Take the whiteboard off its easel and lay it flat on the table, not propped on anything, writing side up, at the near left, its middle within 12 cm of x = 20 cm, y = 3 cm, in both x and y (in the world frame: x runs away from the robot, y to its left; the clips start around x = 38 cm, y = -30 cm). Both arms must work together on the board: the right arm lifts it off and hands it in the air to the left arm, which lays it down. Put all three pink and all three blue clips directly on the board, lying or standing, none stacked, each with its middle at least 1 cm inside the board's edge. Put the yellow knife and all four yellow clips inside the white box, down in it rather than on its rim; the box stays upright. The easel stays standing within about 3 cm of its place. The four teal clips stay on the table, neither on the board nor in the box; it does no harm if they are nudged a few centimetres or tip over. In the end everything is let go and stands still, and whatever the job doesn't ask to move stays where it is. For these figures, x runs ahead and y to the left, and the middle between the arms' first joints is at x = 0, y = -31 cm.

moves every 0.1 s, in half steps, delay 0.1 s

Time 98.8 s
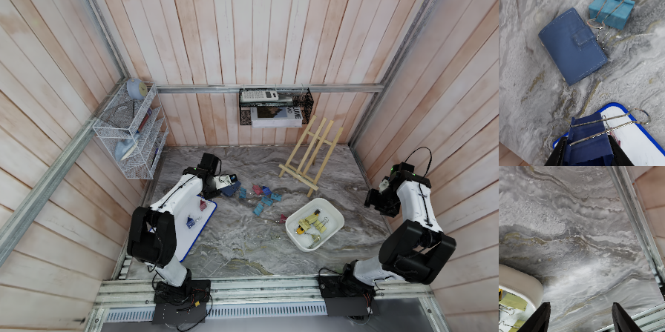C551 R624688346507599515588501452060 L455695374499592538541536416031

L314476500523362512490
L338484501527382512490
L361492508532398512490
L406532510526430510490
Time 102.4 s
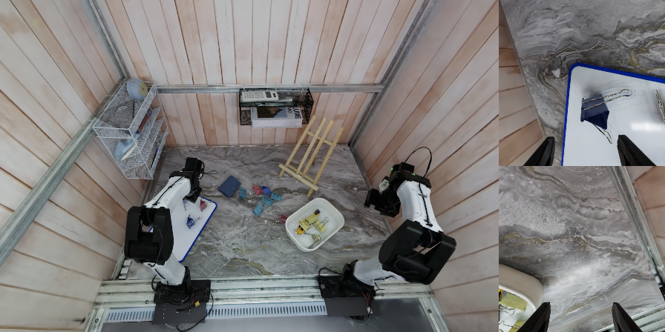C551 R624688346507599515588501452060 L427697371462587531585546474056

L670500513461588480495
L686518504456598480500
L692520493456602480500
L692512473460604479500
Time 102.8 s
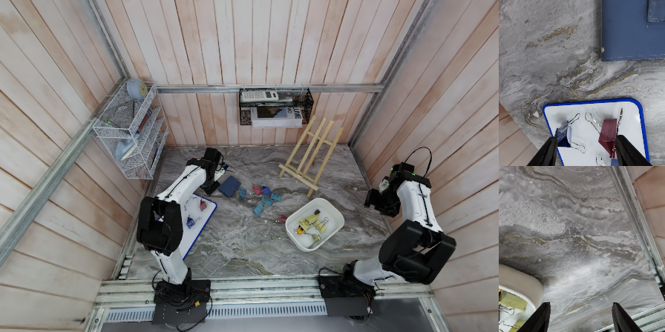C551 R624688346507599515588501452060 L452695378482594529570533436052

L691506462463604475500
L689506443463602475500
L688508431463602475500
L682508412464600474500
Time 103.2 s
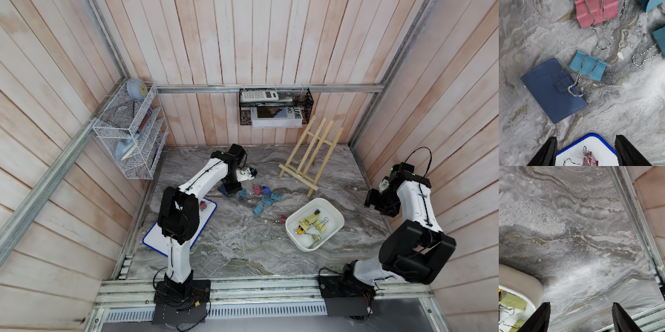C551 R624688346507599515588501452060 L483695377504598519532517407052

L678508398464600474500
L666504386466596474500
L657502381468594473500
L628504385471580476500
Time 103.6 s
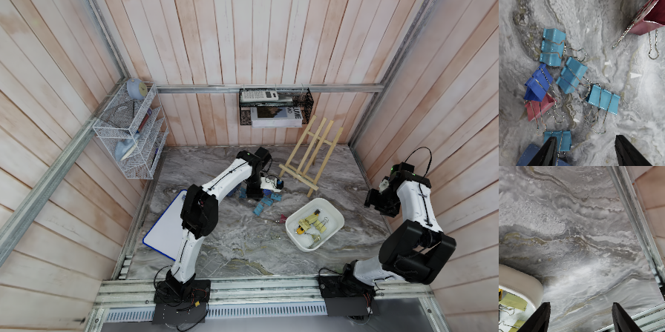C551 R624688346507599515588501452060 L512697367520598501486504401052

L605502396475568478500
L564502423478546486500
L538500448484528490500
L516500462487516495500
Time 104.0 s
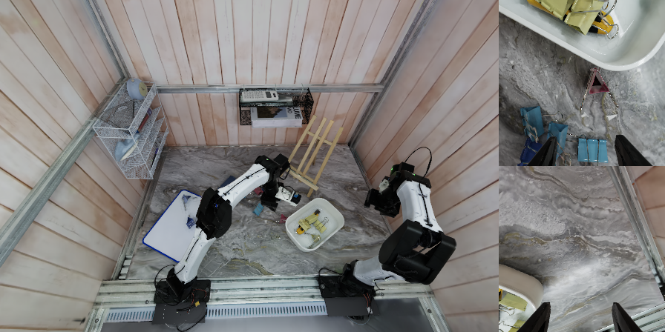C551 R624688346507599515588501452060 L529697356527596488456500410052

L508500468488510497500
L506500473488508497500
L505500476489508496500
L505500478489508496500
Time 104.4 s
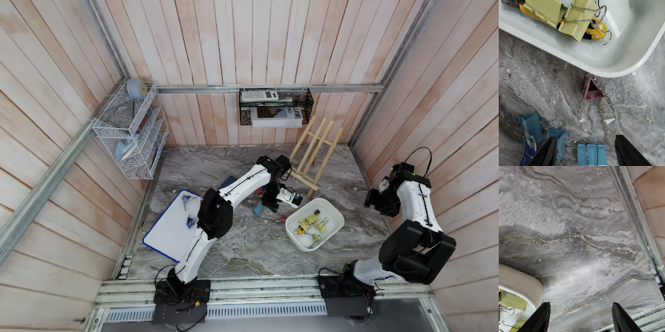C551 R624688346507599515588501452060 L529697354527595486454500411052

L505502476490506498500
L504502480490504498500
L502502486493504499500
L502502490
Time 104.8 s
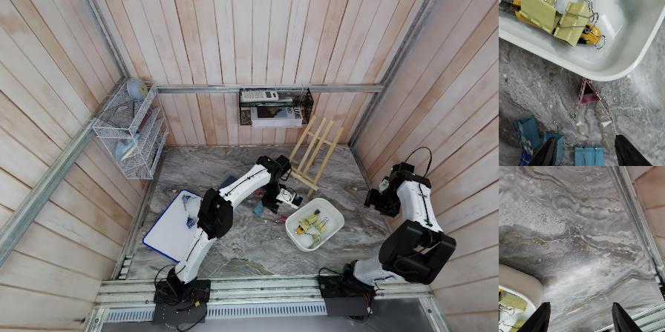C551 R624688346507599515588501452060 L530697353528594482452498412052

L502500495
hold
hold
hold
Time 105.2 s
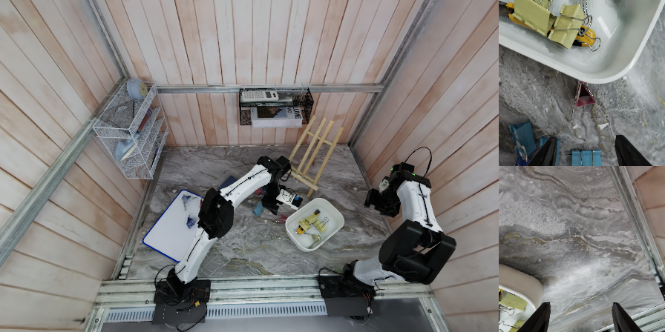C551 R624688346507599515588501452060 L530698352528594480451496413052

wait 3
L510506502507496497500
L521514502512494492500
L524538496510494493500
L526544495510494493500
L524534500510494493500
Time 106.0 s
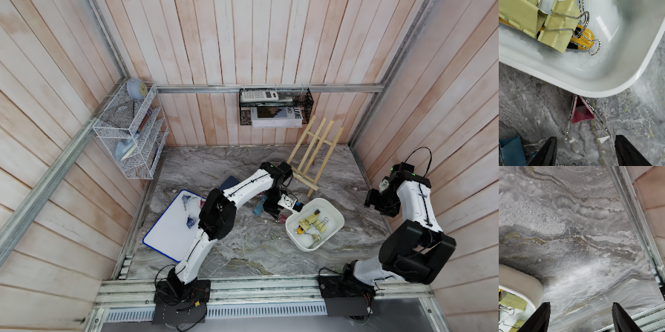C551 R624688346507599515588501452060 L532705349527594479451495413052

L520526504510494493500
L514514507509494496500
L509512505507494497500
L504504505506496499500
